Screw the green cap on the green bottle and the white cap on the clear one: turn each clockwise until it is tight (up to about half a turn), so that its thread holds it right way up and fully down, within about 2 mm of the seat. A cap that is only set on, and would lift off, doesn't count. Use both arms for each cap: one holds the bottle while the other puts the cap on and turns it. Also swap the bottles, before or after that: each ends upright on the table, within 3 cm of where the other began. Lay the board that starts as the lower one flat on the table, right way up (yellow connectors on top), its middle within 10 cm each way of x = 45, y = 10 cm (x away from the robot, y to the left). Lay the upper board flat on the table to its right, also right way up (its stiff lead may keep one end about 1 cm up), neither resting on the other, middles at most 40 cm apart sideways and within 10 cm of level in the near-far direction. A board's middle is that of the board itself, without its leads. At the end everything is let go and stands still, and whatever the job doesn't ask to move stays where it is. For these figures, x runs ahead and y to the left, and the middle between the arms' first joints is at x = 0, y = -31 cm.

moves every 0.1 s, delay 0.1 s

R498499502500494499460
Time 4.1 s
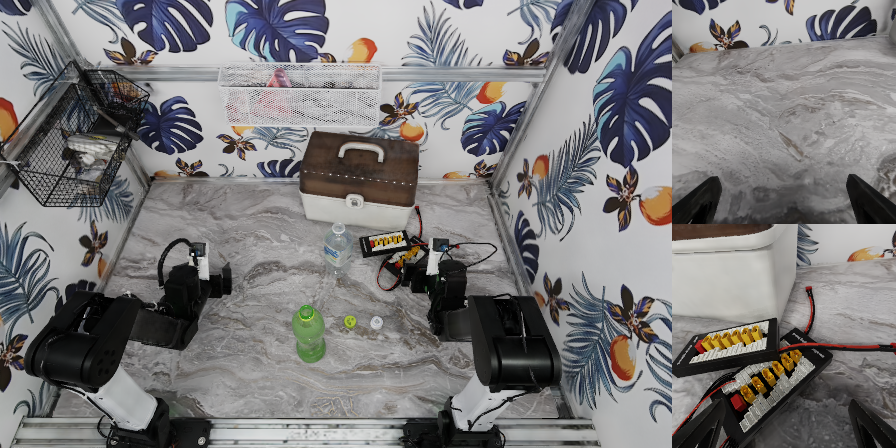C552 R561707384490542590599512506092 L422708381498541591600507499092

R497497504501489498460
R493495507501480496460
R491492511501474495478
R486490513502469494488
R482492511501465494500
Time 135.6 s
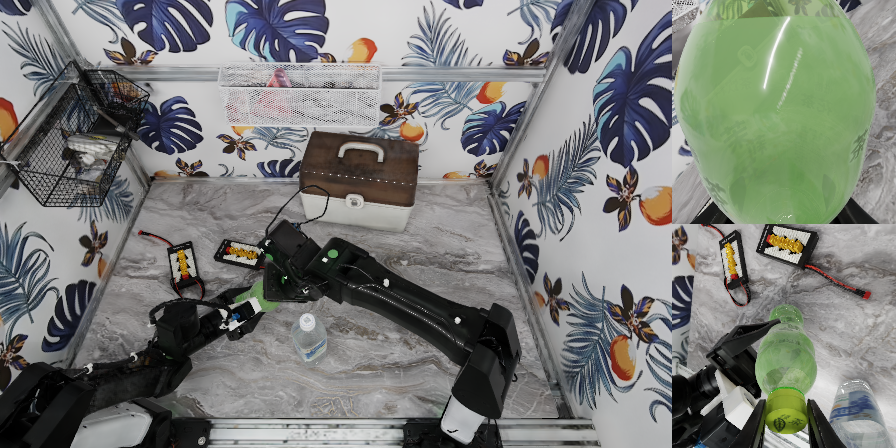C552 R474669341453583530588546509030 L461694350571525566547553430057

R496504501465559523500 L498498503
R496504501472548518500
R497502501481532512500
R498500500489520507500
R500497499494512504500
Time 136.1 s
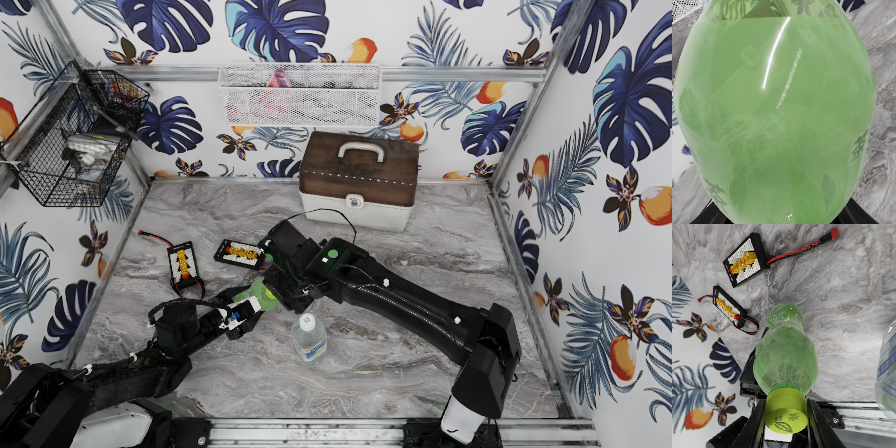C552 R473669341453583529564555447030 L461694351570524567548554431057

R501495499496508502500
R503493498497506501500
R504492497498505501500
R504493498499504501500
R504494498499504500500 L500502499
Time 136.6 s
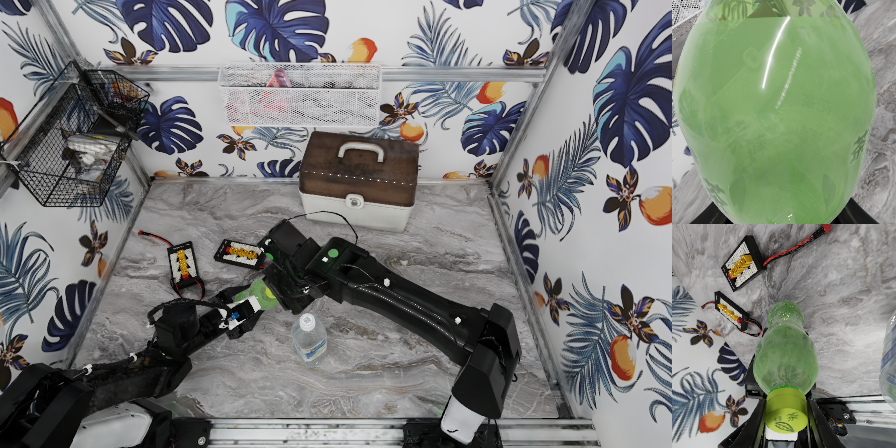C552 R473669341453583529560554441030 L461693351570523568549554431057

R504494498499503500500 L500502499
R504494498499503500500 L500502500
R504494498499503500500 L500502500
R503494498499503500500 L500502500
R503495499 L500503499
R502496499 L499504499
R502497499 L498506499
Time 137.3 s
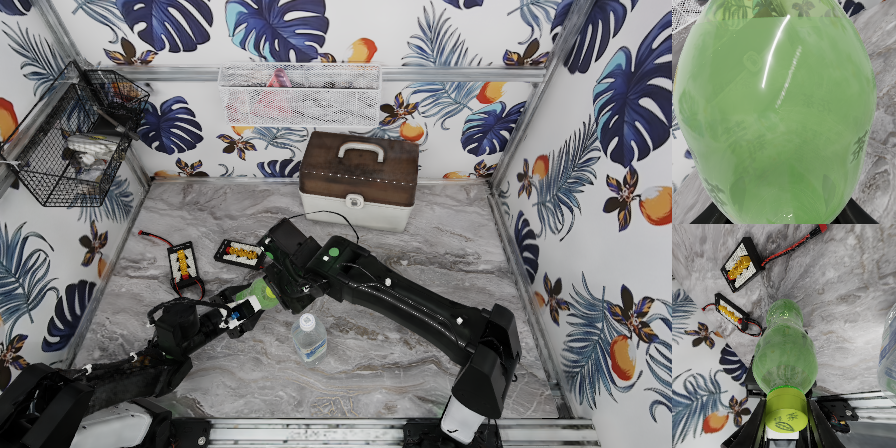C552 R473668340453584529558553438030 L462692351571522567548555431057

R502498500 L498506500
R501498500 L498506500
L497506500
L498507499
L498506500
L498506500
L498506500
L498506500
L498506500
L498506500
L498506499
R500499500501500500518 L498506500
R501499500501500500518 L498506499
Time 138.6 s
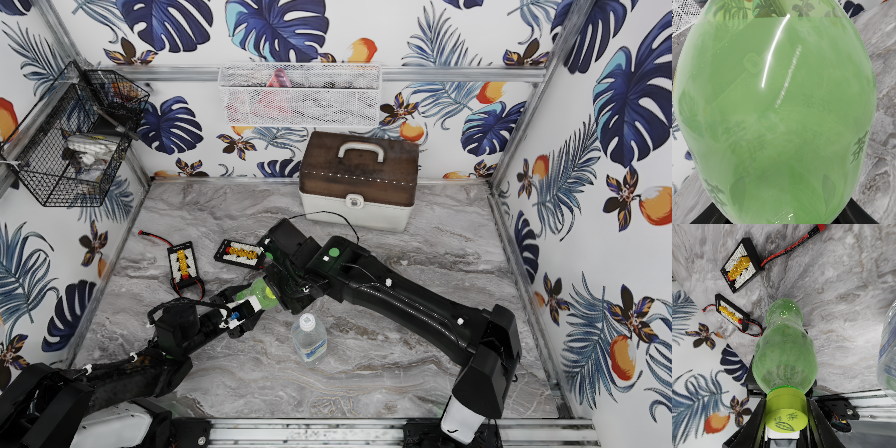C552 R474667340453584529557553438033 L461692351570522568548555432057

R500500501501500500511 L500504498
R498503505 L504498495500504499490
R497505505 L506496494501505498490
R497506505 L506495494501505498490
R497505505 L506495495501504498490
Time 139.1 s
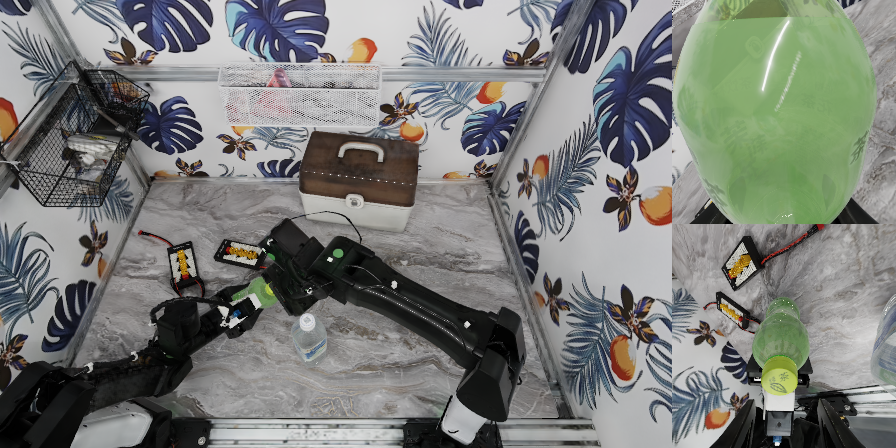C552 R474665339453583529557554438047 L459695352567526570550554432057

R498505505 L505494496502503498490
R498506505 L503495497502502498490
R499505504 L502495498
R499503502 L502495500
L501496501
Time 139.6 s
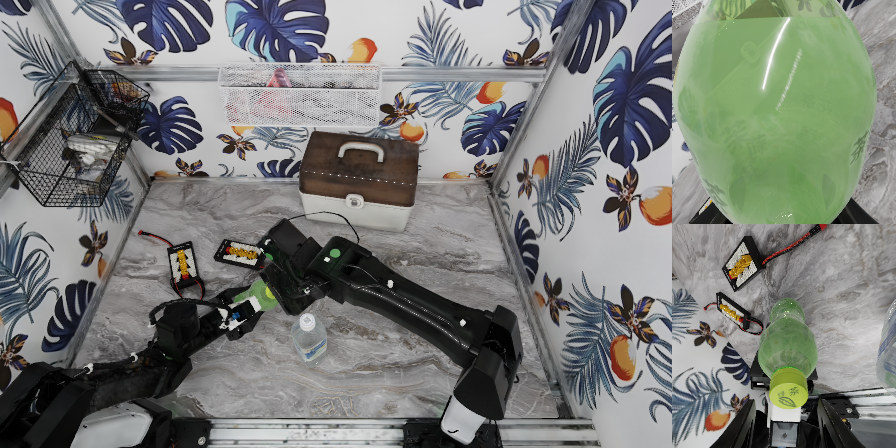C552 R473666339453583529557554438047 L460694351569525568549553431057

L500497501
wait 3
R503497498
R505493497
R510487496
R515481495500499499500
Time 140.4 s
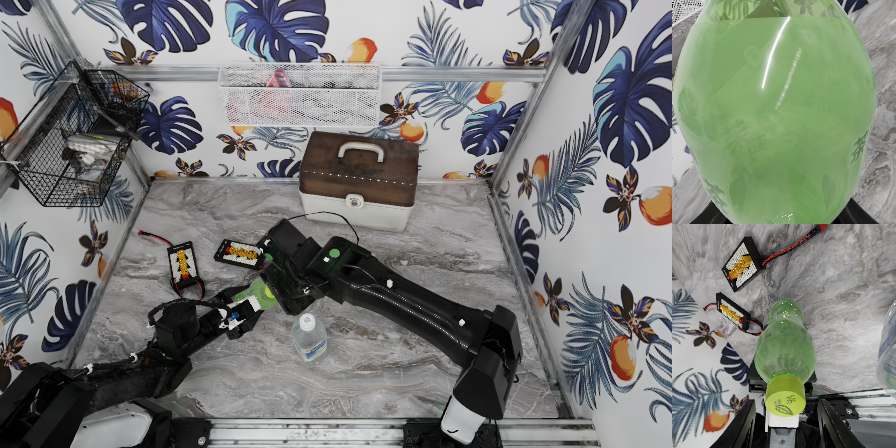C552 R473667339453583529558554439047 L460693351569523568549554432057

R526477497502497496500 L501500501
R537475499503495494500 L501500502
R548480499504493491500 L506497507498500498490
R553485497504491490500 L511495511497501497490
R551491494504490489500 L514493514496501496490
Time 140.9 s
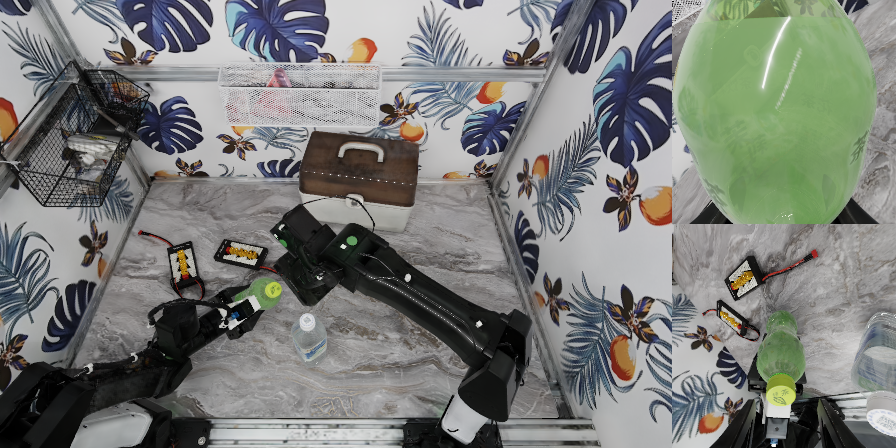C552 R483661342458585531563552442047 L461694351569524568550553431057

R550499490503489489500 L520488520496501494490
R550508487502489488500 L525486524495501492490
R552512486502489487500 L528486527494501490490
R538508488501491490500 L521489522495500492490
R537507488502491491500 L523489523496499491490
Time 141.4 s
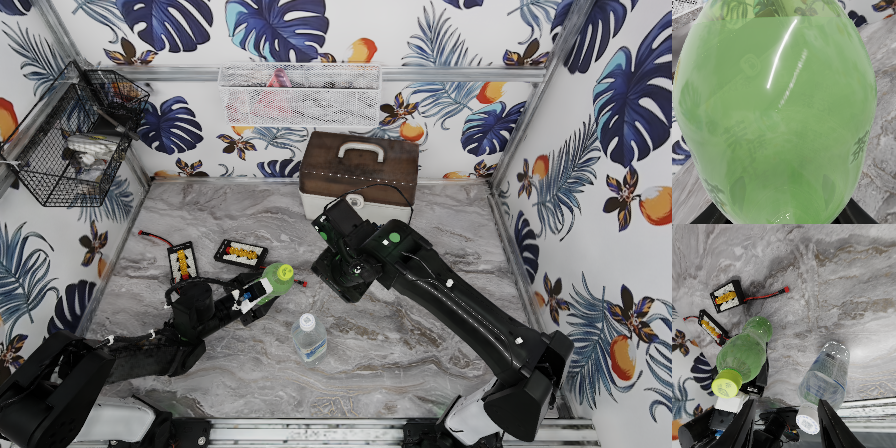C552 R501661342466588532574546451047 L469691358573522565551544426057

R539508489502491491500 L527489526495499490490
R546511488502491489500 L534488531495499488490
R535506490502493492500 L525489525497498490490
R529505489502493493500 L525490524497497490490
R527506490501494493500 L528493525496496489490
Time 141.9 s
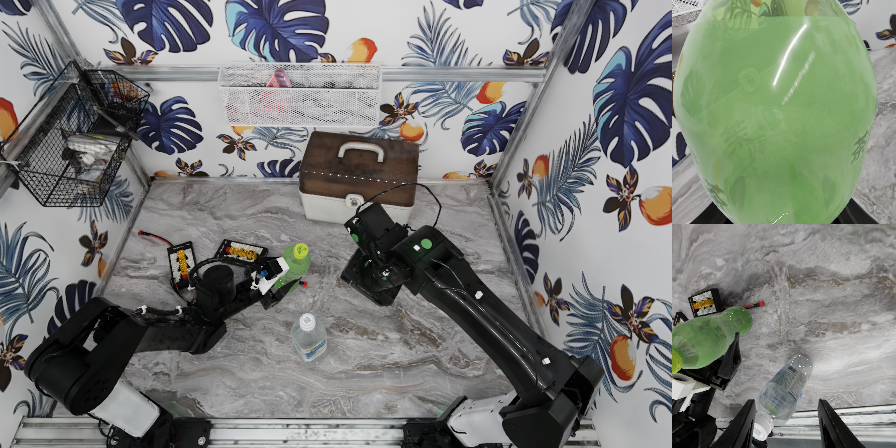C552 R515663341472590533582540459047 L480688366576518563555533423057

R531508490501494493500 L536494531495496488490
R524506491501496495500 L526496525497496491490
R515504491500496496500 L524498524496496491490
R507502492499497498500 L526501526495496490490
R505502493 L535504531494497488490
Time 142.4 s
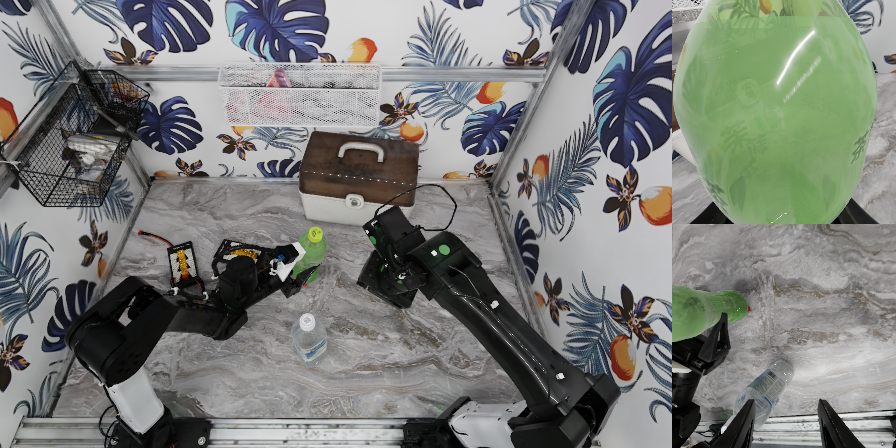C552 R523664340476591534586536464047 L491687375576513564560522423057

R504502493 L527505523495497491490
R503502493 L523507521494498492490
R503502494 L521506519494498492490
R502501495 L523507522494498492490
R501500496 L520509517495499494490
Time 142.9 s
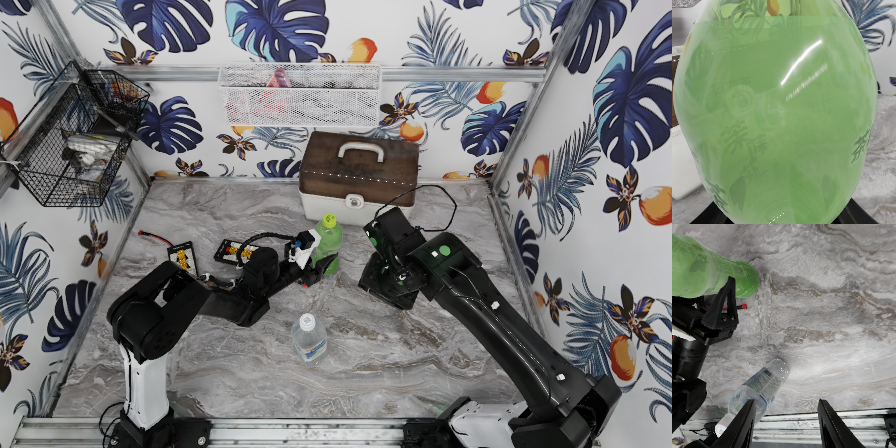C552 R523665339477591533587535465047 L501689383577509564563509423057

R500500498 L516512513495499495490
L512512511496499496490
L511512510496499497490
L510511508497499497490
L507511505
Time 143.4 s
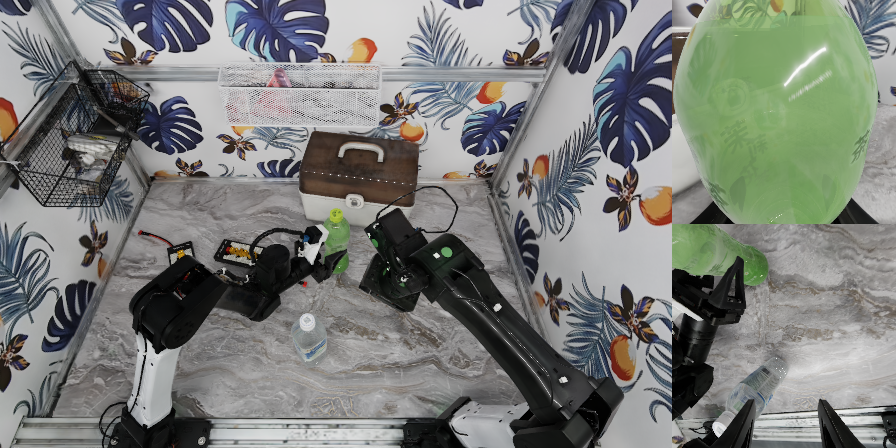C552 R524665338476592533587535465047 L506692387577508563563501423057

L505512503
L504512503
L503512503
L503512503
L503510502
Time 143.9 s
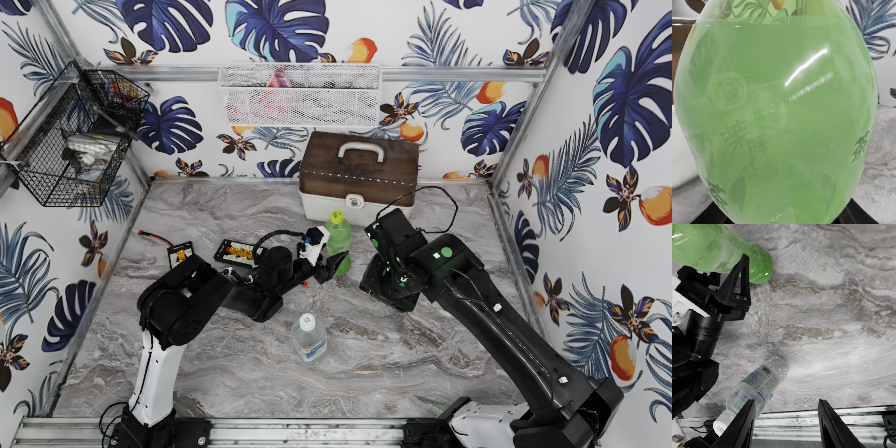C552 R524665338476592532587535465047 L507695387577507563563499423057

L503509502
L503507502
L502508503
L502508503
L502507503
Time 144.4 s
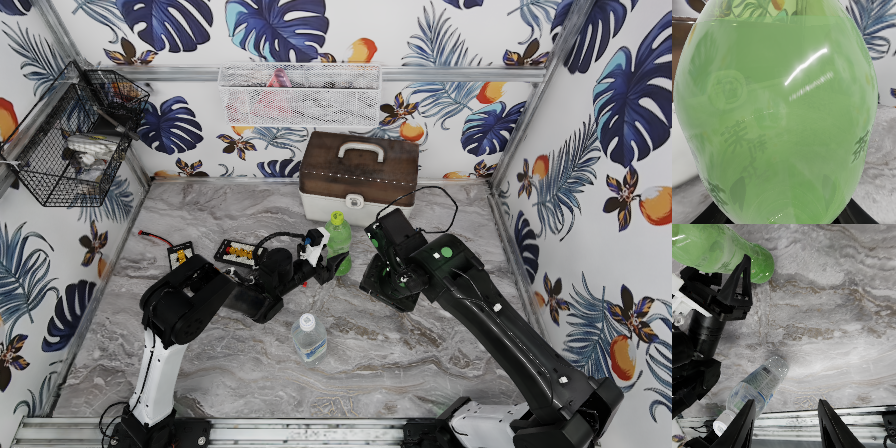C552 R524665338476592532587535465047 L507696387577507563564499423057

L502503502
L501499501
L500498501
hold
hold
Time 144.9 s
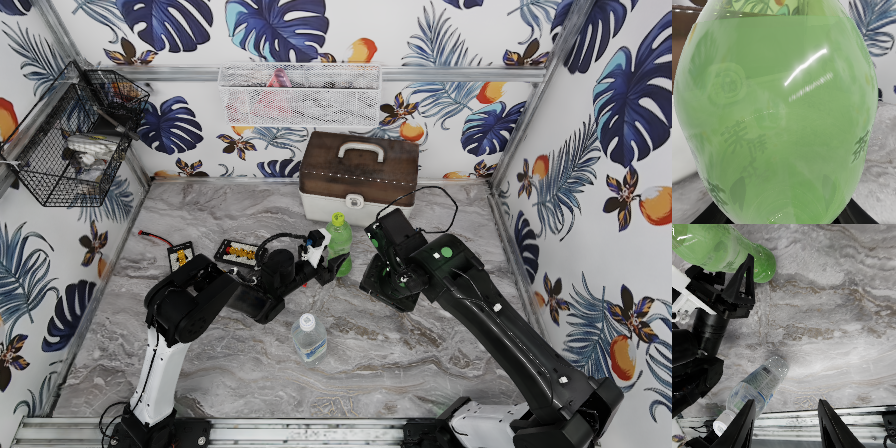C552 R524665338476592532587535465047 L507697388577508564564499423057

hold
L500502500
L500504500
L500504500500500501535
L500503500500500501535
L500501500500500500530
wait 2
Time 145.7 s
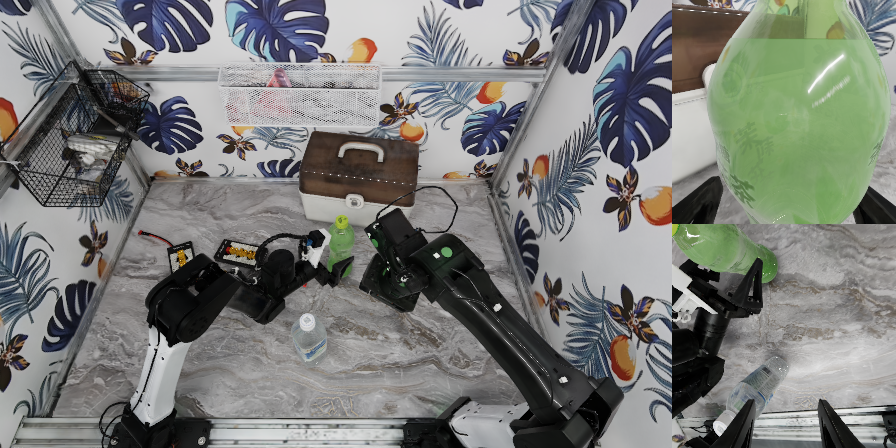C552 R524665338476592532587535465047 L507697388577507564564499423090

L500502500
L500503500
L494500495
L488497490
L479493483
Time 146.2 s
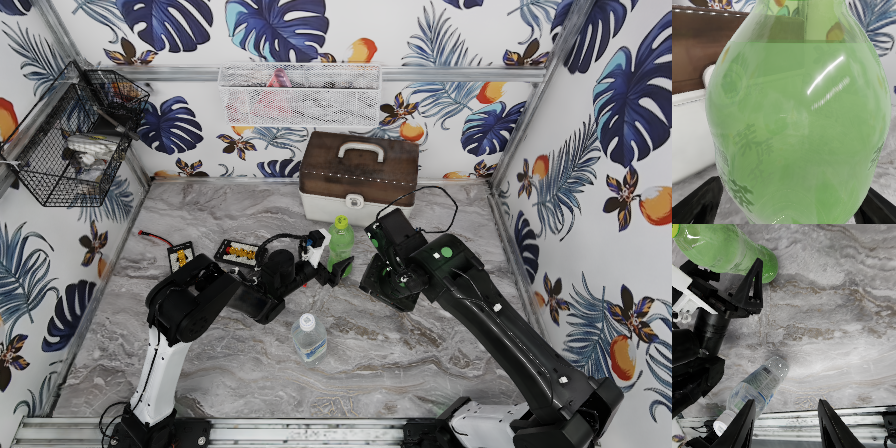C552 R524665338476592532587535465047 L507698387577507564564499423090

L472486477
L466473477502499499500
L460467480504497498500
L468472487504498498500
L467482486502497499500
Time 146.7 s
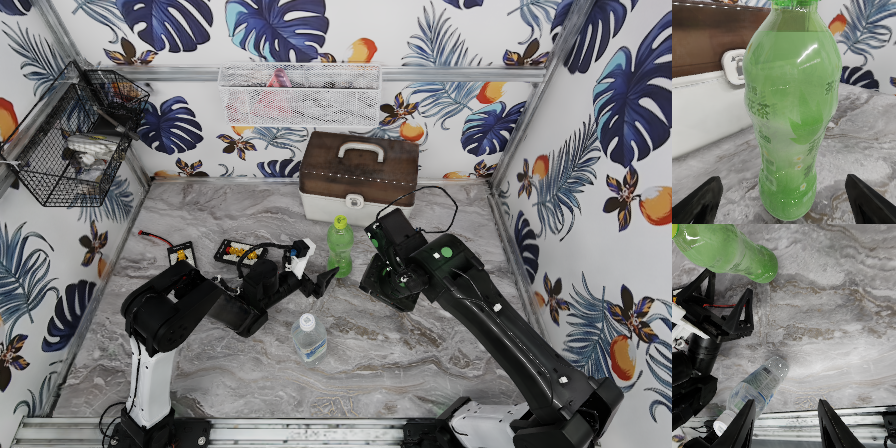C552 R524665338476592532587535465047 L496697379575512566566498425090

L464488484501496500500
L459491482500495501500
L458488481501494501500
L459487479501493501500
L459490476500492501500
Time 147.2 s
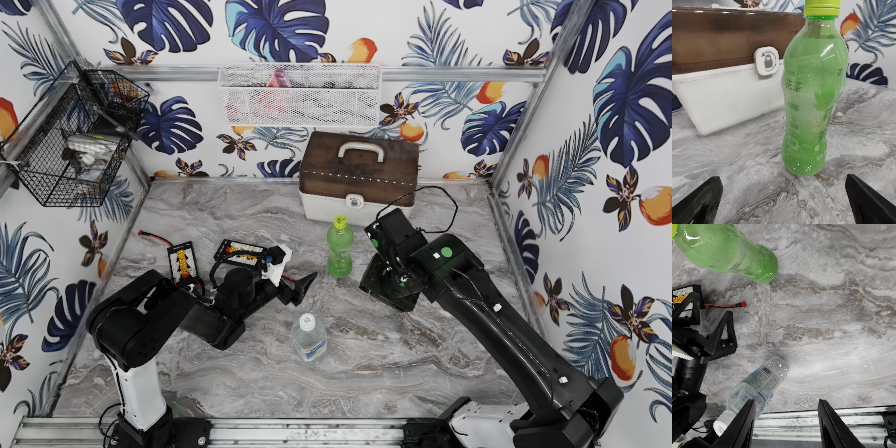C552 R524665338476592532587535465047 L483696373570514570571498430090

L462492473499491502500
L466495474499491502500
L471499476498492502500
L476503479497493503500
L483505485497495502500
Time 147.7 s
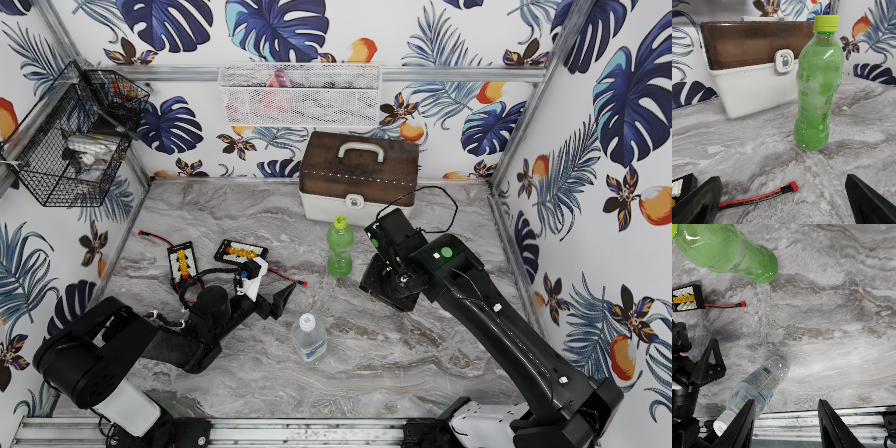C552 R524665338476592532587535465047 L471692364563515576577499437090

L486505486497495502500
L488505486497496502500
L489505485497496502500
L489504486498497501500
L490505487497497501500
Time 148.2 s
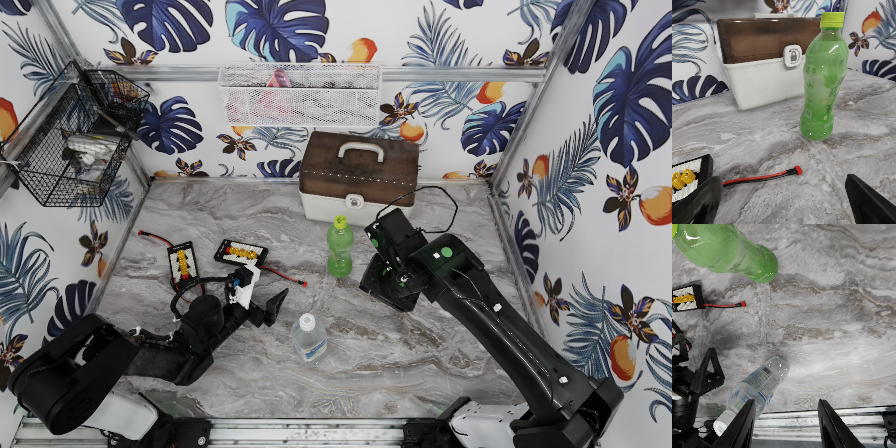C552 R524665338476592532587535465047 L467692360559516579580500441090

L490507487497497502500
L491504487497497501500
L492504488497498501500
L493506491497498501500
L494507493497499501500
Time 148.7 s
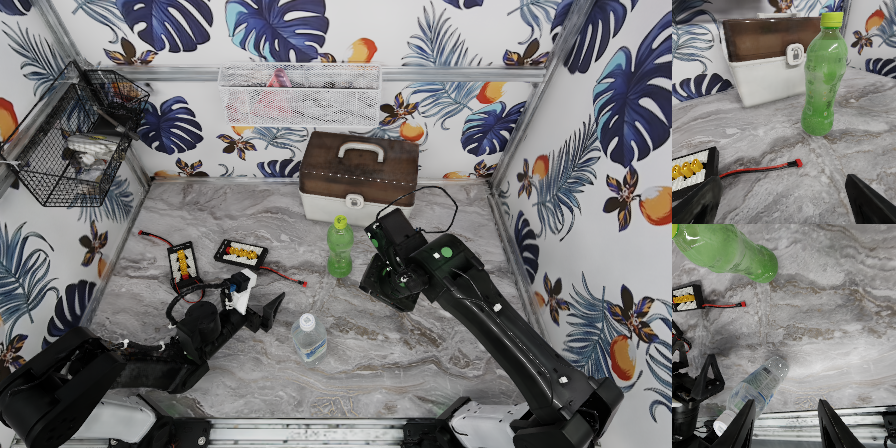C552 R524665338476592532587535465047 L465692357556517581582501443090

L495508494497499501500
L495507494497499501500
L496507494
L497505495
L498502497
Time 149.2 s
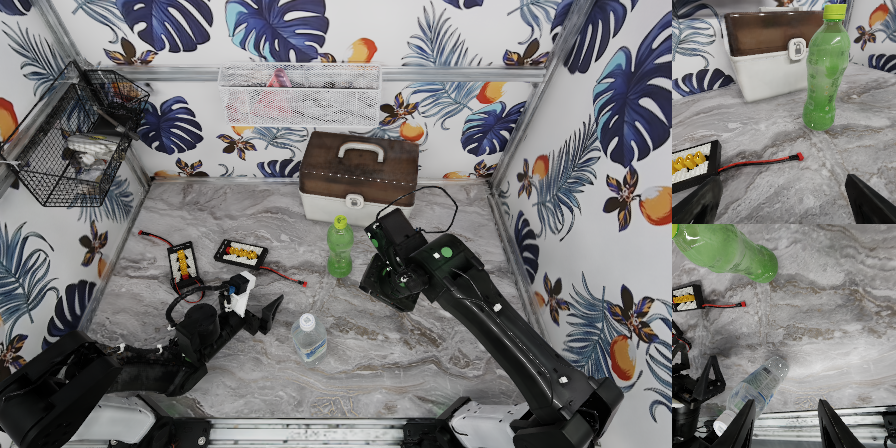C552 R524665338476592532587535465047 L464693356555519581583501444090

hold
hold
hold
hold
hold
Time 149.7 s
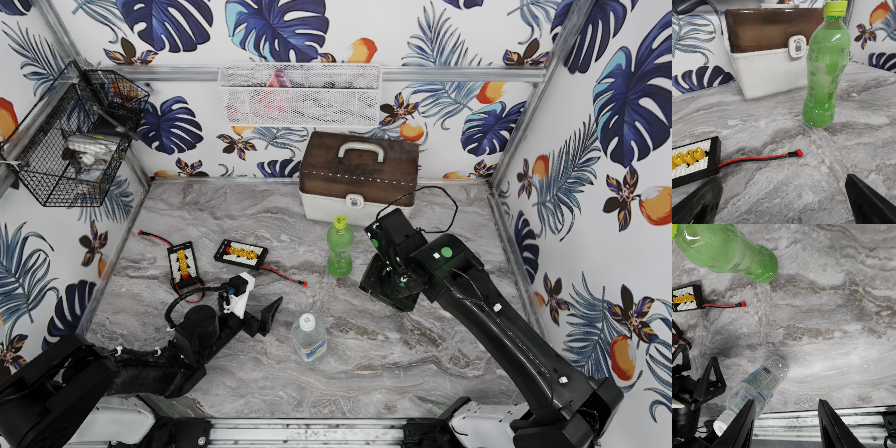C552 R524665338476592532587535465047 L463694355555520581583500444090

hold
hold
hold
hold
hold
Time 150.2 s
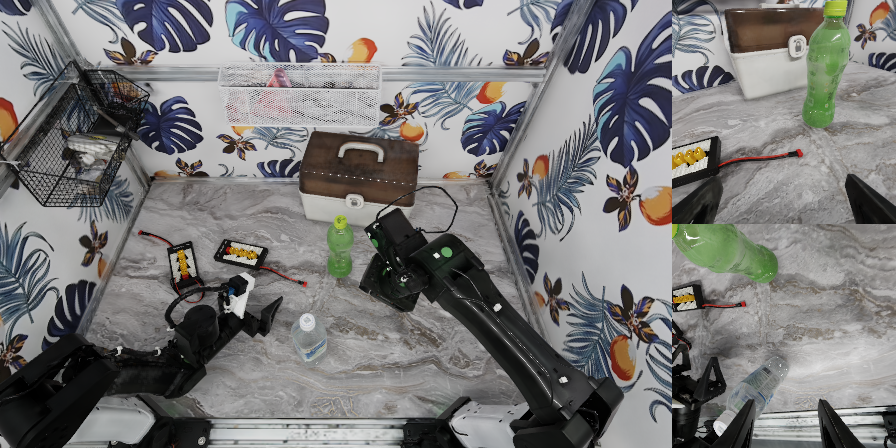C552 R524665338476592532587535465047 L463694355555520581583500444090

hold
hold
hold
hold
hold
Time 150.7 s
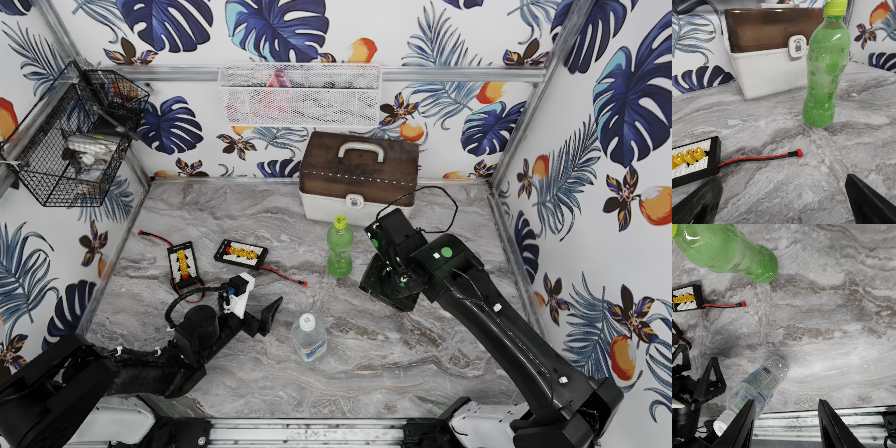C552 R524665338476592532587535465047 L463694355555520581583500444090

done
